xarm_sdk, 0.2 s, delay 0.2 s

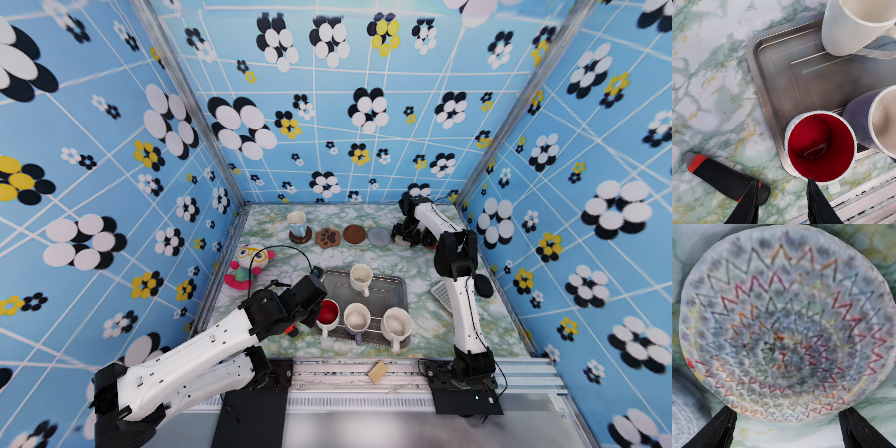R 488 -232 13, -2 1 -100, -36 -93 0, 71. L 165 149 155, 41 -19 -89, -43 -90 -1, 34. Camera -46 67 798, 64 1 -77, 0 -100 -1
right.set_servo_cartesian([488.0, -231.6, 13.1, -180.0, 1.0, -21.3])
right.set_gripper_position(656)
left.set_servo_cartesian([164.9, 148.7, 154.9, -179.6, -26.9, -25.9])
left.set_gripper_position(314)

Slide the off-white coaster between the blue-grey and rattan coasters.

right.set_servo_cartesian([484.1, -230.2, 26.8, -180.0, 0.5, -21.0])
right.set_gripper_position(651)
left.set_servo_cartesian([165.1, 148.9, 155.2, -179.6, -26.9, -25.9])
left.set_gripper_position(317)
